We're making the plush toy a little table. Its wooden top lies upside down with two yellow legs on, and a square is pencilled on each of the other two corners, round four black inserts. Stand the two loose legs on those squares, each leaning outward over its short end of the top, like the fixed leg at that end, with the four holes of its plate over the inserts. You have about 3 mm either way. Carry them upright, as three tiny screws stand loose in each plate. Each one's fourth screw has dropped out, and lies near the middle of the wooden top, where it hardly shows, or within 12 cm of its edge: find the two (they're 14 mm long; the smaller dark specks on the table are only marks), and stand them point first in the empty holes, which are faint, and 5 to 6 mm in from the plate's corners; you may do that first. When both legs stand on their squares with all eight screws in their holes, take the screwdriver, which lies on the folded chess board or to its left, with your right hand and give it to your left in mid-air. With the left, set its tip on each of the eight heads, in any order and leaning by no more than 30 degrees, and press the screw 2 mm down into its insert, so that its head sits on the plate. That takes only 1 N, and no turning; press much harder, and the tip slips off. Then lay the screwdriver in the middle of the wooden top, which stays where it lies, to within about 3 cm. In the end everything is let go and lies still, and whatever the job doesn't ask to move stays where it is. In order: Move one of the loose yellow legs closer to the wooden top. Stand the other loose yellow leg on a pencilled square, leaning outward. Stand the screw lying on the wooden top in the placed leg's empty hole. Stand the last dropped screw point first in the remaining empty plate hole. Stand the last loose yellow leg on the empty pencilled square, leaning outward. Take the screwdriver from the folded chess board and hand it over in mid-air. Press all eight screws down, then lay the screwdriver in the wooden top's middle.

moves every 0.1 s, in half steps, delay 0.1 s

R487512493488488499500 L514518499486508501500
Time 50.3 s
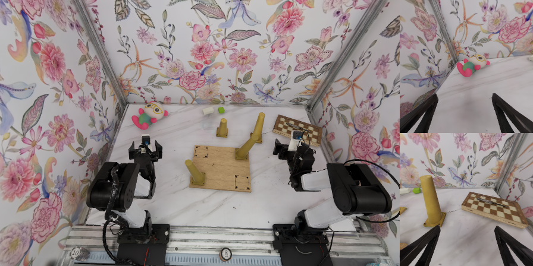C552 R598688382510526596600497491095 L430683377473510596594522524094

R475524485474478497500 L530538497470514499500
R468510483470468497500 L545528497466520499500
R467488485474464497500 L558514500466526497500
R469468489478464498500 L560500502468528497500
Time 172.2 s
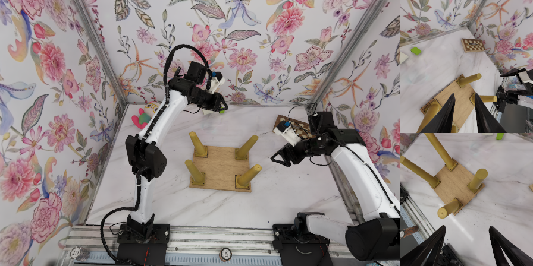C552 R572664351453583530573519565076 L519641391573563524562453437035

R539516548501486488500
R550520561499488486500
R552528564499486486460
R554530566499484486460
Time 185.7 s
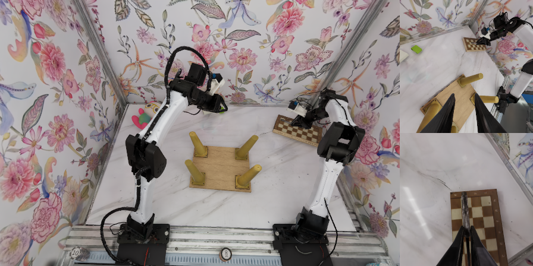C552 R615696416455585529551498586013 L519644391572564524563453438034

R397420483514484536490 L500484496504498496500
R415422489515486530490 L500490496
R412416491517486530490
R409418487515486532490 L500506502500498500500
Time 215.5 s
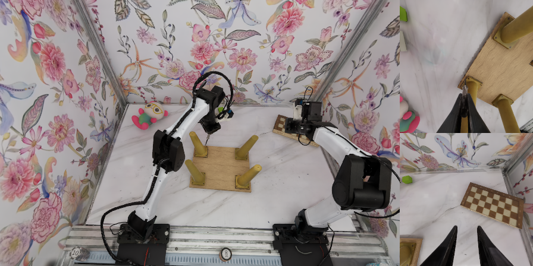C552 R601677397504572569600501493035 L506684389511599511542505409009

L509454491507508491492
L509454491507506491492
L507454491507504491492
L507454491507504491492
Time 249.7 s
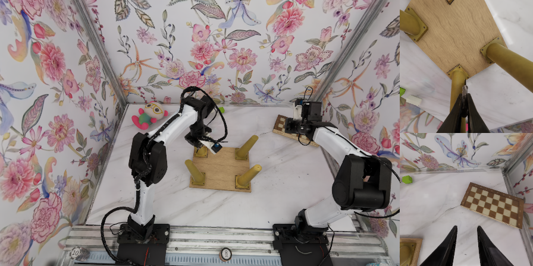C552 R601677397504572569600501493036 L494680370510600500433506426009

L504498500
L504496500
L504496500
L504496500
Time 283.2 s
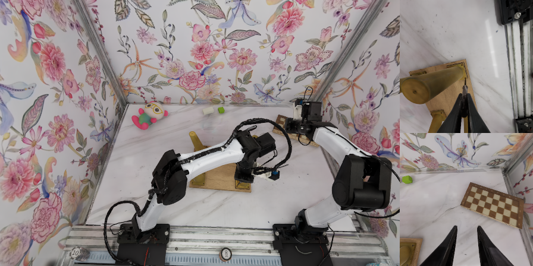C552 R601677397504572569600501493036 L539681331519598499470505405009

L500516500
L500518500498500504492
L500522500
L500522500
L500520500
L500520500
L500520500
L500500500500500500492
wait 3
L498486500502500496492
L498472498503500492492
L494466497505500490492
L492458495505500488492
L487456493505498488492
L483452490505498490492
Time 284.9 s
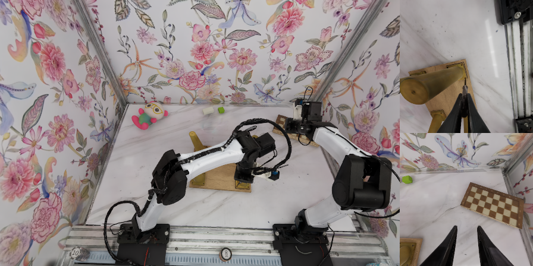C552 R601677397504572569600501493036 L538681331519598499470505405009

L479456494503490494492
L474460497502482498492
L471466509502468504492
L467466523503458508492
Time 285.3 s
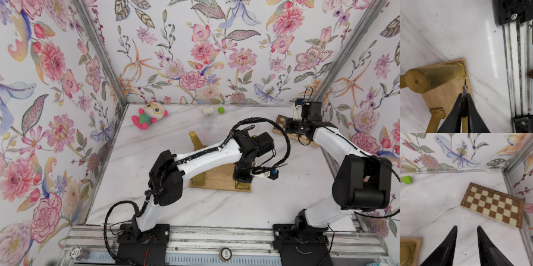C552 R601677397504572569600501493036 L537679330519598499473504404009

L475464544507448507492
L486466557511444507492
L493484564510442505492
L496496562508442505492
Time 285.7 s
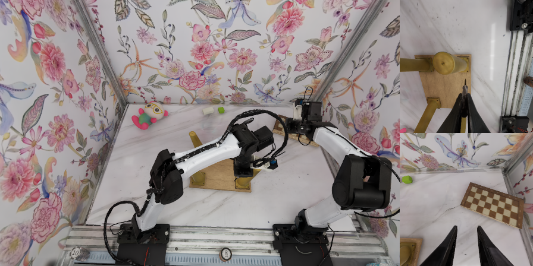C552 R601677397504572569600501493036 L536675335517598504494505400009

L498496558506442501492
L506490555506442497492
L513488548503446492492
L516492538501452490492
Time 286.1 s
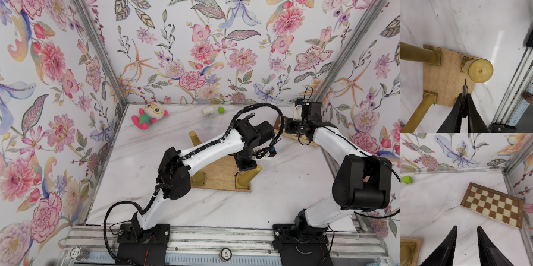C552 R601677397504572569600501493036 L539676343516598509521505402009

L507494527499464492492
L506496519499472494492
L512494517499478492492
L513490513501484492492
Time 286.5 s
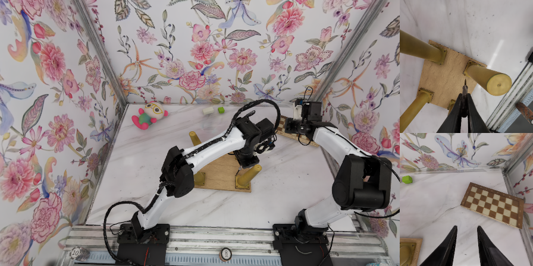C552 R601677397504572569600501493036 L540678346516598509534503406009

L507496511502490496492
L503498510502494498492
L503498510
L503502510
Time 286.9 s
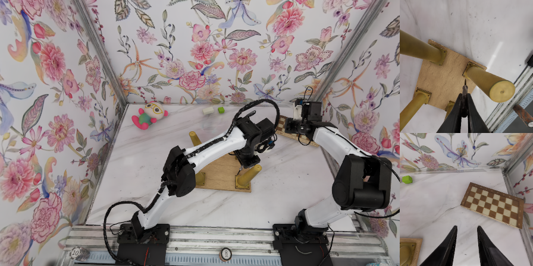C552 R601677397504572569600501493036 L541679346516598508537501407009

L503502510504496500492
L503502510
L501502508
L499494508
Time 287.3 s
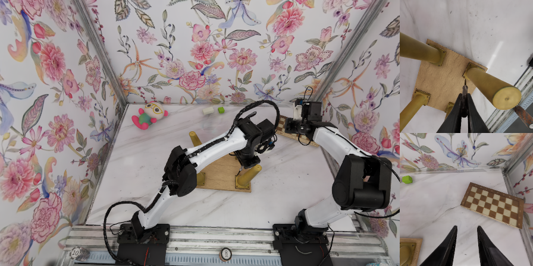C552 R601677397504572569600501493036 L541681346515599507537501407009

L499488508504496498492
L499488508504496496492
L499486508504496496492
L499488508504496498492
L499488508
L499488506
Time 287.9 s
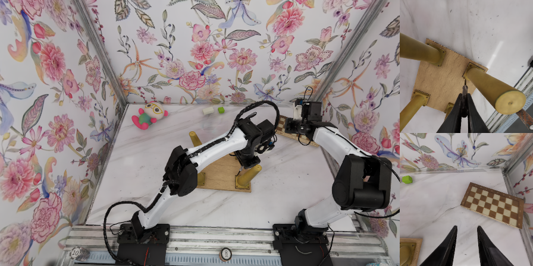C552 R601677397504572569600501493036 L541681347515599507537501407009

L500490504
L496496502
L496496502
L496498500
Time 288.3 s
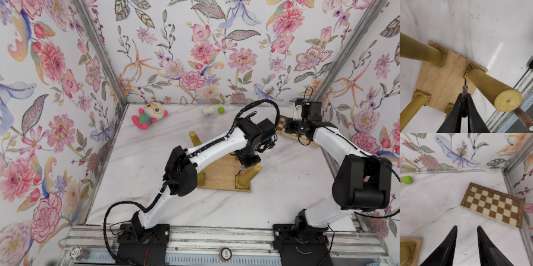C552 R601677397504572569600501493036 L542680347516598508538502408009

hold
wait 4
L502496502
L502496502500500498492
L504494504
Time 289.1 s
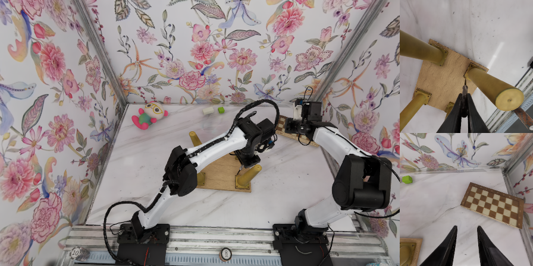C552 R601677397504572569600501493036 L541680347516598509538502408009

L503498506500500498492
L504500504
L504506502
L504508500
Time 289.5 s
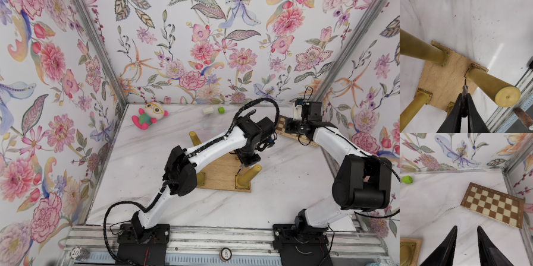C552 R601677397504572569600501493036 L541679348517598509539502408009

L504510500
L504510500
L504512500
L504512500
L504512500
L504512500
L502512500
L502510500
L502508500
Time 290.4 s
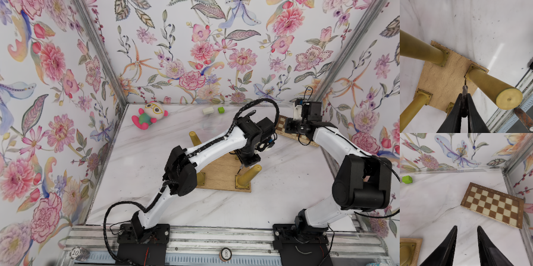C552 R601677397504572569600501493036 L541680348517598509539502408009

L502504500
hold
hold
hold
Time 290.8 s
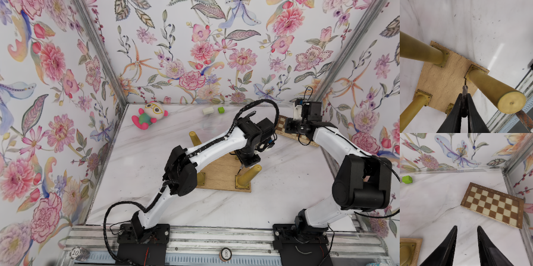C552 R601677397504572569600501493036 L542680348517598509539502408009

hold
L498502500
L498504500500500502492
L498506500
L500506500
L500508500498500504492
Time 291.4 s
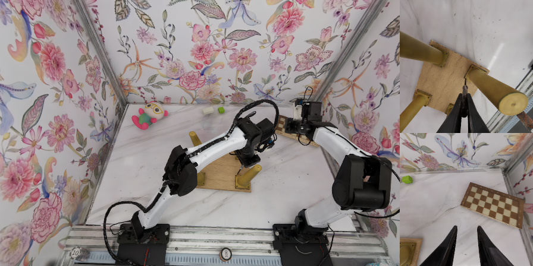C552 R601677397504572569600501493036 L542681348516598509539502408009

L500508498
L500510500
L500514500
L500516500
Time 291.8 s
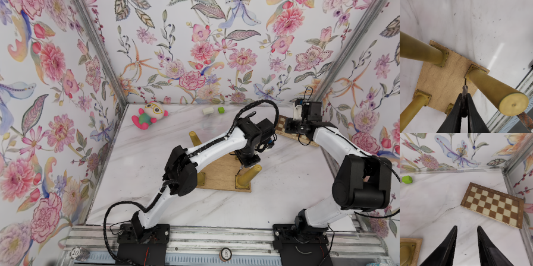C552 R601677397504572569600501493036 L542681348516598509539502408009

L500518500
L500520500497500506492
L500522500497500506492
L500520500497500506492
L500520500497500506492
L500520500495500506492
L500520500495500506492
L500520500495500506492
L498518498497500506492
L500500500500500500492
hold
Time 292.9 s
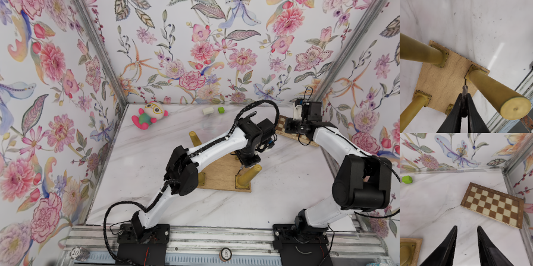C552 R601677397504572569600501493036 L542682348516598509539502408009

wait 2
L498486500502500496492
L498470502505500494492
L496464504505500492492
L493456505505500490492
L491452507507500489492
L489450511507498489492
L498448516510490485492
L508446523510484481492
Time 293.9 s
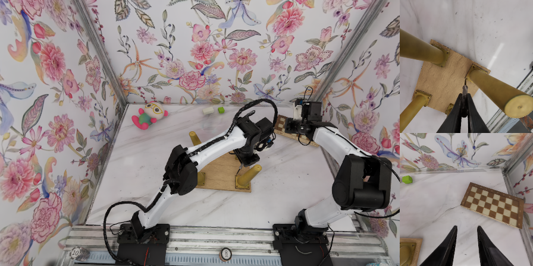C552 R601677397504572569600501493036 L541681350516598508540501408009

L530446521503474472492
L544446521497468468492
L545448517497472468492
L546464505487474471492
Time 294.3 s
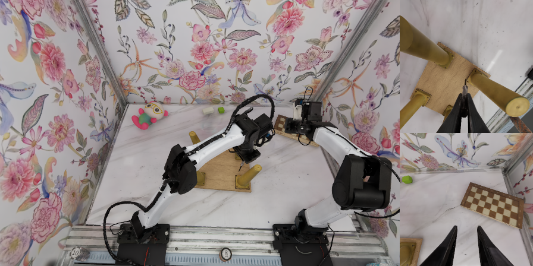C552 R601677397504572569600501493036 L544677353524596512551498414009

L539484490478476476492
L533486489480480478492
L520484486482486484492
L514480485485488488492
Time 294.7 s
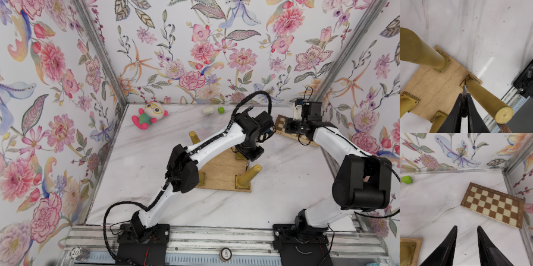C552 R601677397504572569600501493036 L548678352529596506559487420009

L513486491491494491492
L511492495495496493492
L508490497
L508492497498500496492
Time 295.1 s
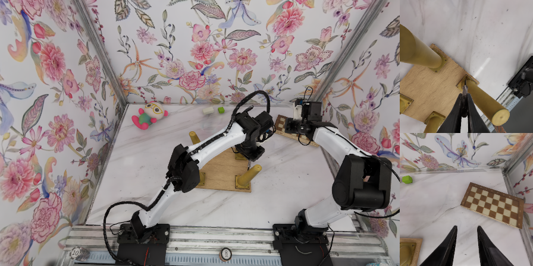C552 R601677397504572569600501493036 L548679352529596503560484422009

L506496497
L506496497
L506490497
L508488497
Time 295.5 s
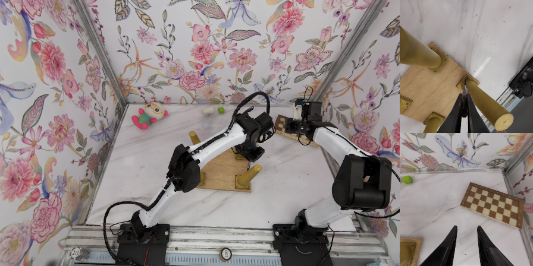C552 R601677397504572569600501493036 L548681352528596502561484422009

L508484499501500494492
L508484497501500494492
L508484497501500494492
L508484497501500494492
L508486499501500494492
L508486499
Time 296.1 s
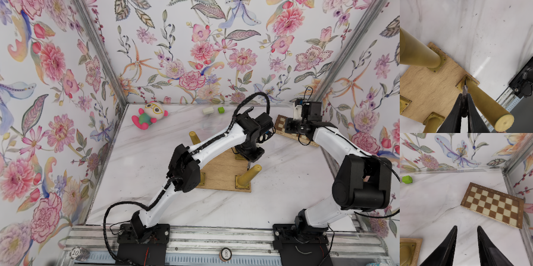C552 R601677397504572569600501493036 L548681351529596502561483422009

L506486499
L504486500
L504486500
L502488500
